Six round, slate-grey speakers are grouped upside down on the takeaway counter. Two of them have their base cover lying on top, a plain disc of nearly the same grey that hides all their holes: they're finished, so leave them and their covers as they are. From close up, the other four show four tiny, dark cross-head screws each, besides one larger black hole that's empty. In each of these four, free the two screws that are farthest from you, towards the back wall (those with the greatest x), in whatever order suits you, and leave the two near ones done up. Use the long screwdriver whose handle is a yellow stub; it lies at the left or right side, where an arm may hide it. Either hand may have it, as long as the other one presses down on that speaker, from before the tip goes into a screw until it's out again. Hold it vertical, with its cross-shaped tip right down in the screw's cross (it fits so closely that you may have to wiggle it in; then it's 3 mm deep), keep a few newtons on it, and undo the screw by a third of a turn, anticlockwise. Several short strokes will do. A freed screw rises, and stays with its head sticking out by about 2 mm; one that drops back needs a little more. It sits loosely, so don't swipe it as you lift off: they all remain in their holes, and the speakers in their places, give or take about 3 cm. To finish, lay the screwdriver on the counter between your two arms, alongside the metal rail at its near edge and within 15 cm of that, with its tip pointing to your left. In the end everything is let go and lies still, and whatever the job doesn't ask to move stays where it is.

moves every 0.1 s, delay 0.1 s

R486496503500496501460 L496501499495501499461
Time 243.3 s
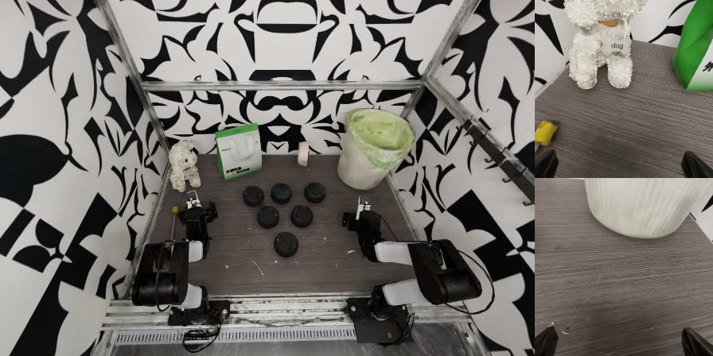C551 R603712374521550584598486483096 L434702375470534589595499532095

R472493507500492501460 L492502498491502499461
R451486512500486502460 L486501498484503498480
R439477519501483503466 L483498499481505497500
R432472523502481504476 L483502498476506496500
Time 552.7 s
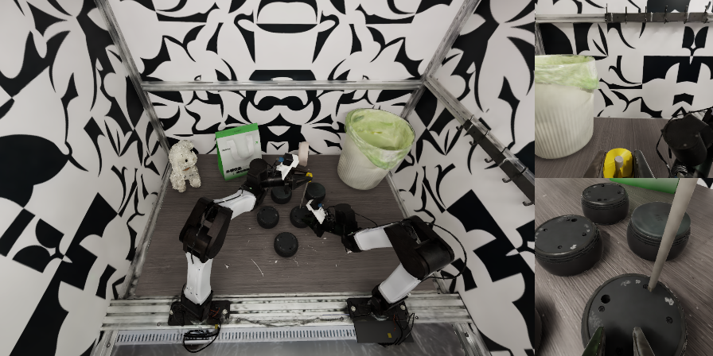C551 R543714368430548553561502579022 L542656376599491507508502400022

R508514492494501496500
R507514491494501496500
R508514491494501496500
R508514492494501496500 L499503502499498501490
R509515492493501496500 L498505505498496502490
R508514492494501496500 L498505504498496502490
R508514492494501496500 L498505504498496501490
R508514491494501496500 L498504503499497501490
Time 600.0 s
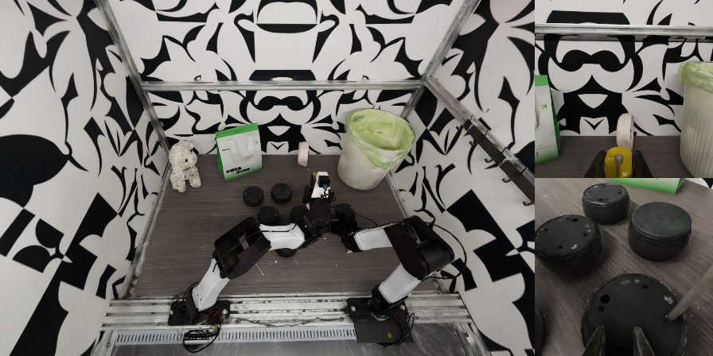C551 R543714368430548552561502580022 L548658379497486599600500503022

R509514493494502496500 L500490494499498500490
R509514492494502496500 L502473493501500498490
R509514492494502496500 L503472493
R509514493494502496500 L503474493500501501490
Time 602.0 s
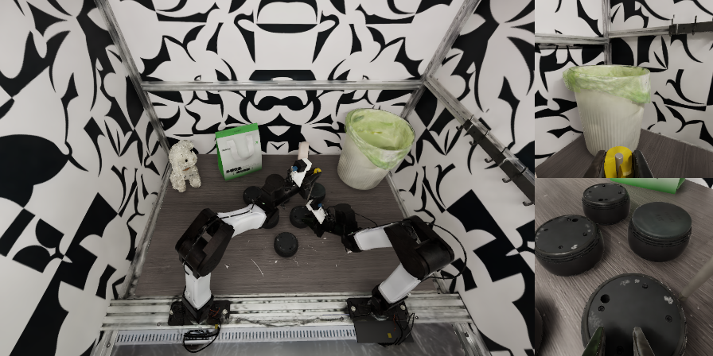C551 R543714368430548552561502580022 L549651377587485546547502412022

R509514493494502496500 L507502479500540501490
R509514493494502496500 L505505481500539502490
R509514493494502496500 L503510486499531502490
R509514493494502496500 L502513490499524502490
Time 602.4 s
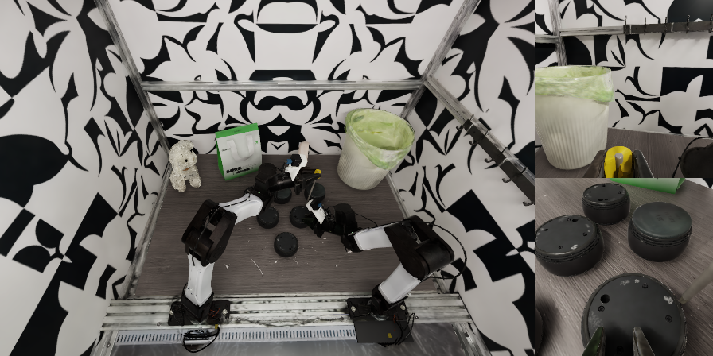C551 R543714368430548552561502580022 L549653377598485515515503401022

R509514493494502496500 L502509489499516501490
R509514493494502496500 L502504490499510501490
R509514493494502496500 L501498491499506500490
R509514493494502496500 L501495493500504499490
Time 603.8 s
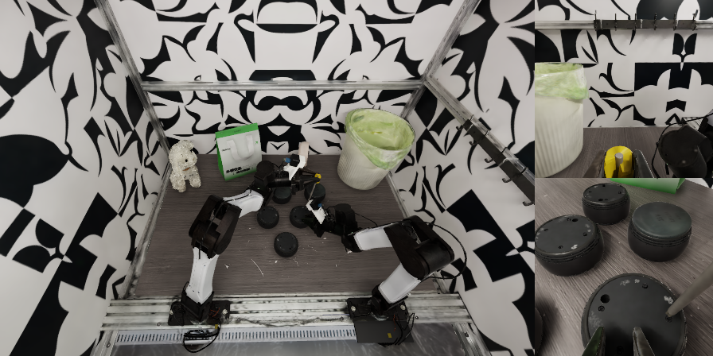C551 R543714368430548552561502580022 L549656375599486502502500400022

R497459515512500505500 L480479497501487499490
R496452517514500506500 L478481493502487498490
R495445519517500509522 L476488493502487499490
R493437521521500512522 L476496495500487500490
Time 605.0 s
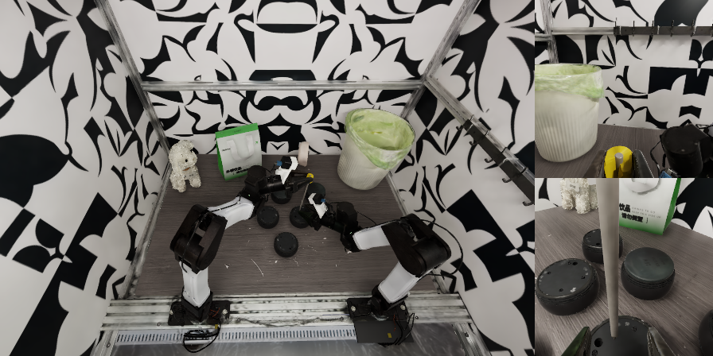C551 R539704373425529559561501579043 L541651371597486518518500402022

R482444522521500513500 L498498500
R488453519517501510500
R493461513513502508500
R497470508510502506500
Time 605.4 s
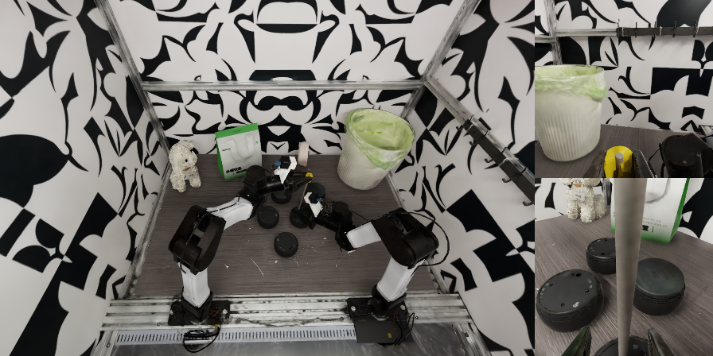C551 R534704375423526558560501580043 L541650371597486519519500402022

R498469508510502506500
R499472507509502505500
R500474506508502505500
R500476506508501504500
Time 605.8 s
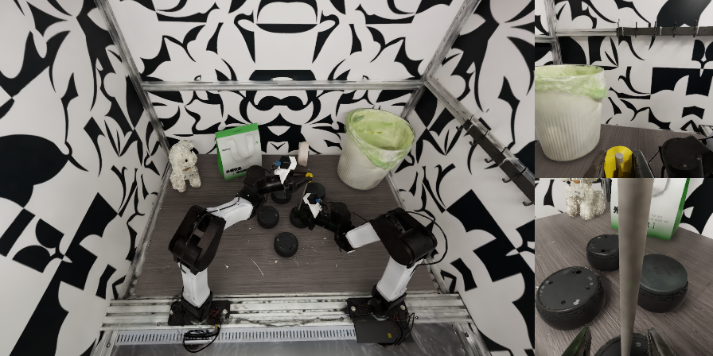C551 R534705374423528558561502579043 L541651371597486519519500402022

R500477506508501504500
R499478506508501504500
R499478505508501504500
R499477505508501504500
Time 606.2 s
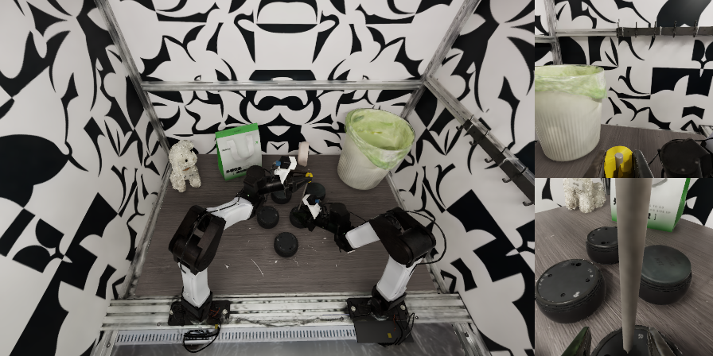C551 R535708373424532557561504579043 L541650371597485519519501402022

R499475506508502504500
R499472508510502505500
R499470509511502505500
R499468509511501506500
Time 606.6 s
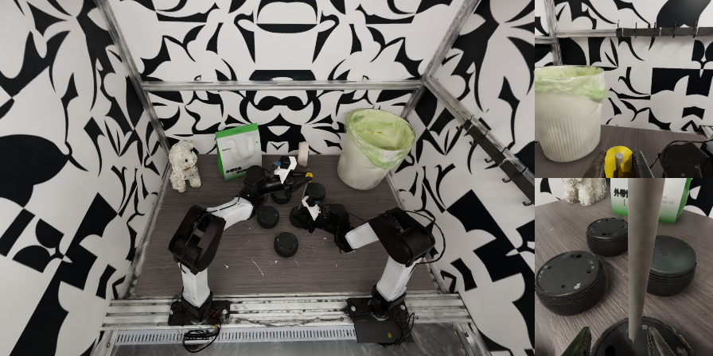C551 R535711372425534556561505579043 L541650371597485519519501402022

R498467510511501506500
R498466510511501506500
R498466510512501506500
R498466509512501506500
R498467509511501506500
R498470508510501505500
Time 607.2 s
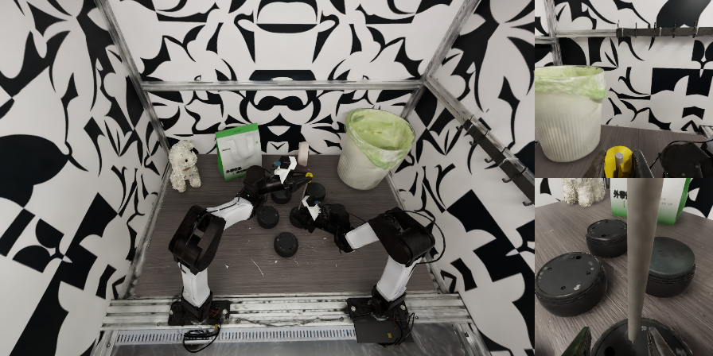C551 R535708373424531557561504579043 L541650371597485519519501402022

R499478507508501504500
R499487505505501502500
R500495503
R499498502
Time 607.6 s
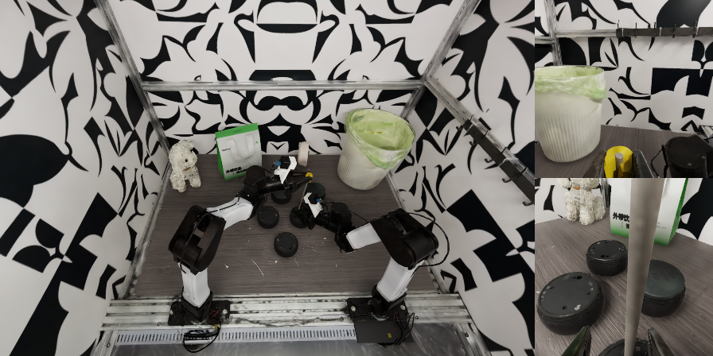C551 R534702375424525560562501579043 L541650371597485519519501402022

hold
hold
hold
R500503499
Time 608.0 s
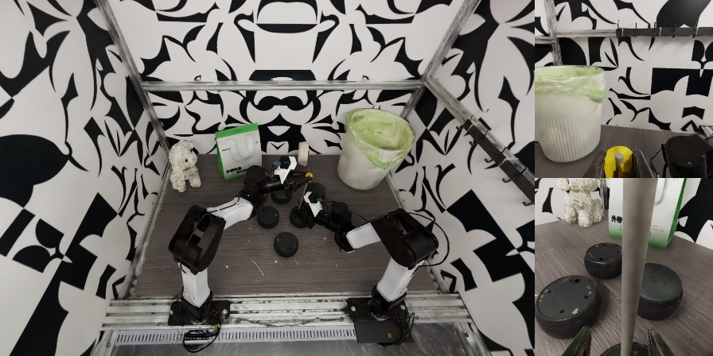C551 R534702375424524560562500578043 L541650371597485519519501402022

R500502499
R500502499
R501502499
R500502499
R500502499
R500502499
R501502499
R501502500
R500502499499499500460
R500502499499499500460
R499502499499499500479
R499502499
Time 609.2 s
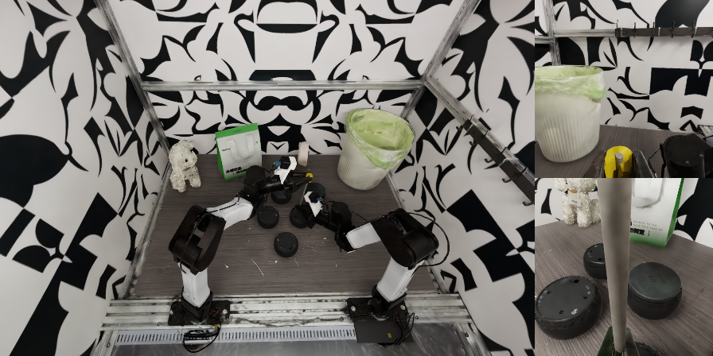C551 R534702375424524561563502578006 L541650371597485518518501402022

R499502498
R499502499
R499502498
R499502498
R498502498
R498502498
R499502498
hold
R499501499
R499501498
R499501499
R499501499
R499501499
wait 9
L500500500500500500533
L500500500500500500533
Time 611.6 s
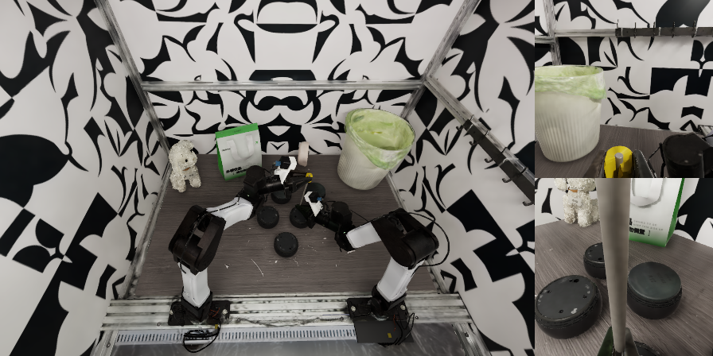C551 R534702375424525560562501579006 L541650371597485518519501402027

L500500500500500500527
R503497504499504502496
R505496506499505503496
R505496506499505503496
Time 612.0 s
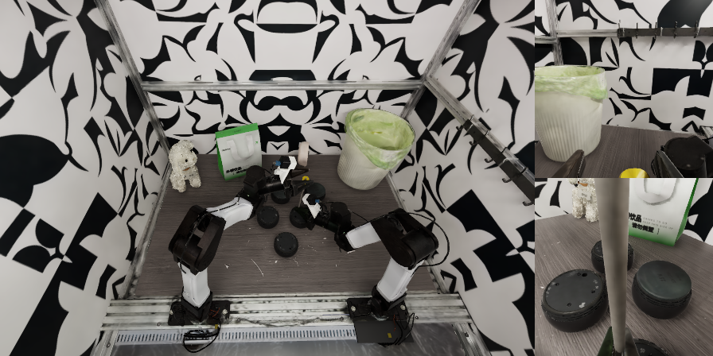C551 R533703373422526556558499581006 L540650371597485519520500402053

R505496506499505503496
R504496506500504503496 L501506496499505505500
R503496504500503502496 L502511495498509510500
R502497502 L502510495498509510500
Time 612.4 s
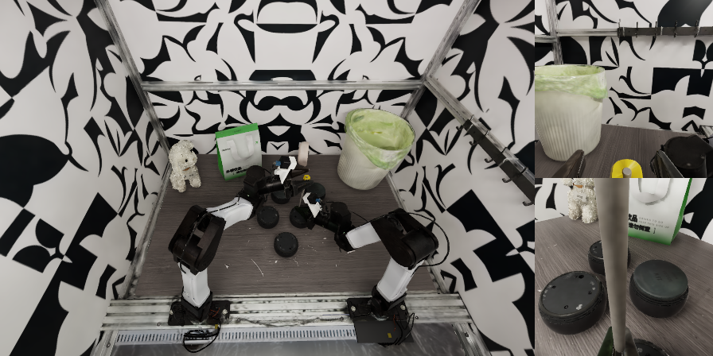C551 R534703374423525559561501579005 L541652371598488517518500402053

L501508495498512512500
L500510494498515515500
L500509494498517516500
L499511493497518517500
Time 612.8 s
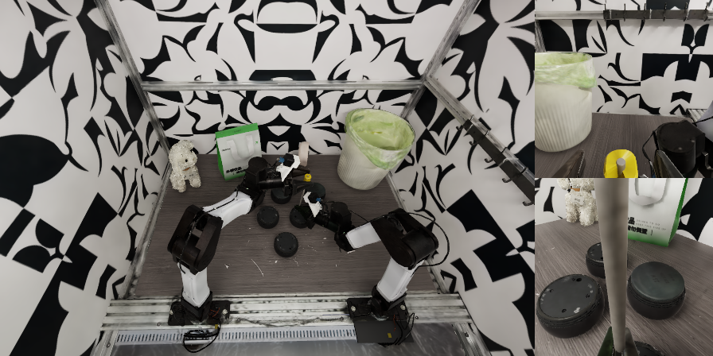C551 R534702375423525559561501579005 L541650371600499507507503400053

L500511495497516515500
L501513498497514513500
L501521500495510510500
L501527500493506508500
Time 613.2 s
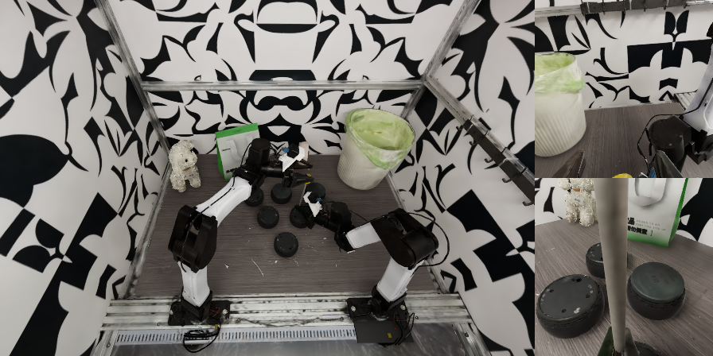C551 R534702375423524559561501579005 L541644370600509496495509401053

L500528499492504506500
L500523501493503504500
L501519502494503503500
L501518502495503502500
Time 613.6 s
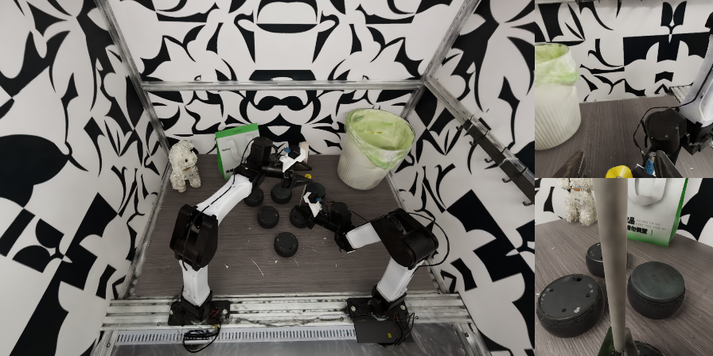C551 R534702375423525559561501579005 L541648370599512494493505400053

L501514502496503502500
L500507501498502501500
hold
L500495499
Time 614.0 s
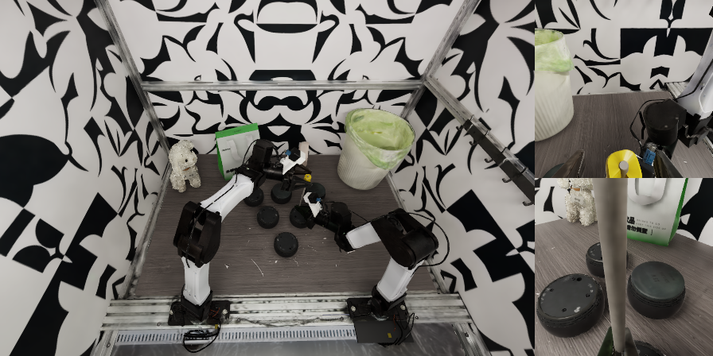C551 R534702375423525559561501579005 L541653370599514491491500400054

L500496500
L500497500
hold
hold
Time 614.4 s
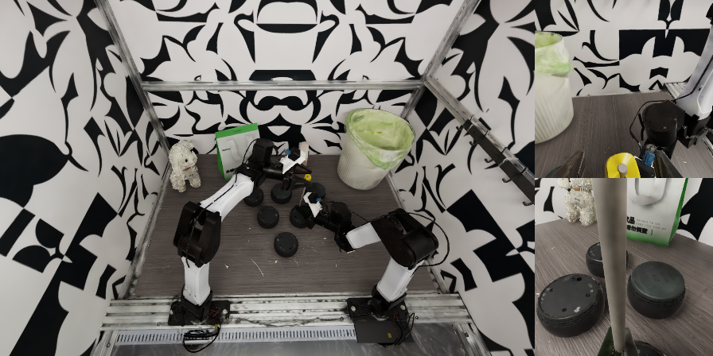C551 R534702375423525559561501579005 L541652370599513491491501400054

hold
L500499500500499500460
L500499500500499500460
L500499500500500500465
L500499501500499500478
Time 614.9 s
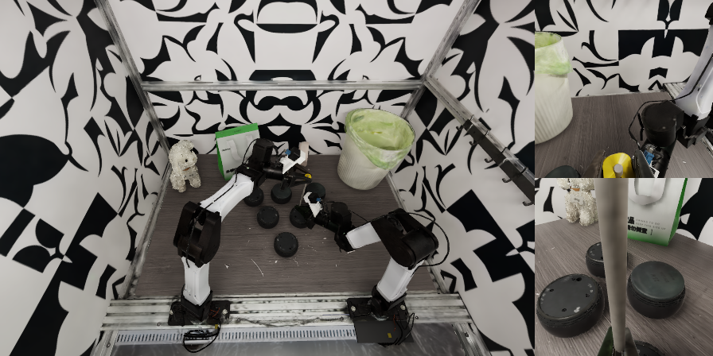C551 R534702375423525559562502579005 L541652370599513490490501400023

L500499501500499500478
L500499501500499500478
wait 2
R499500500501500500518
R500500500501500500518
R500500500500500500513
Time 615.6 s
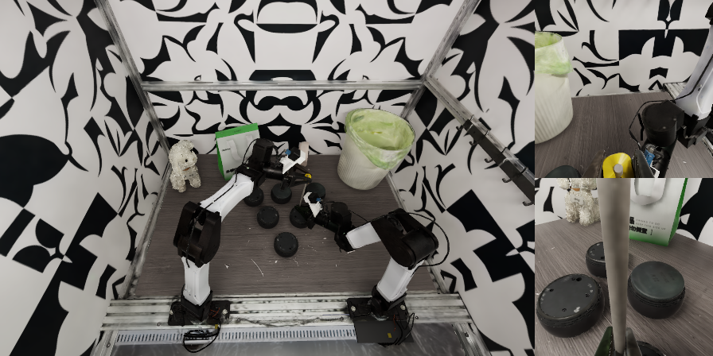C551 R534702375423524559562501579021 L541652370599514491491501400023

hold
hold
hold
R505500496
R510498492
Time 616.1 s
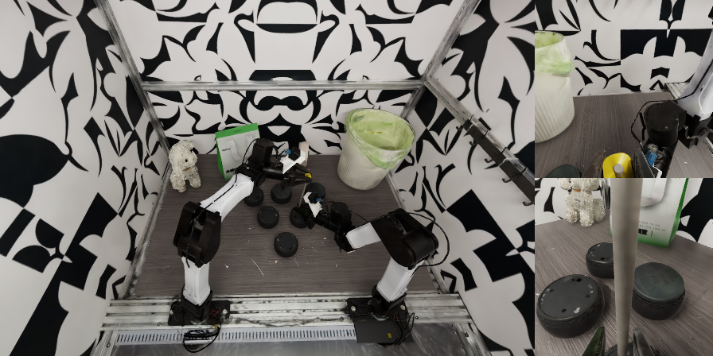C551 R534702374423525559561501579022 L541652370599514492491501400023

R512498490498505499500
R513498491497511499500
R510502494495516498500 L501498498500502500490
R508509497492519497500 L503497497499504500490
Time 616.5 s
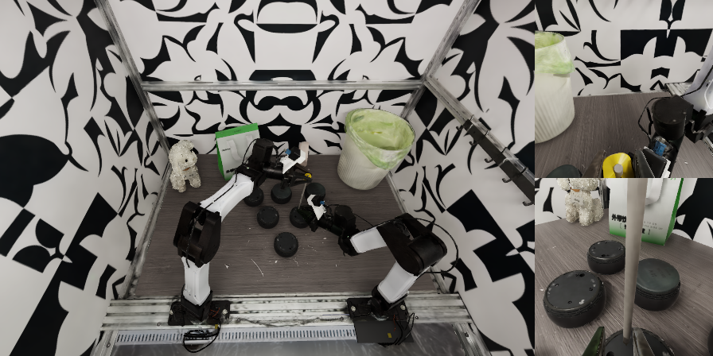C551 R537701371427525563566500575022 L541652370599514492491501400023

R507512500490521497500 L506498498499507500490
R510513502490523497500 L510501499499511500490
R512514502490525497500 L514510501499512500490
R513515502490525497500 L515520501498513501490
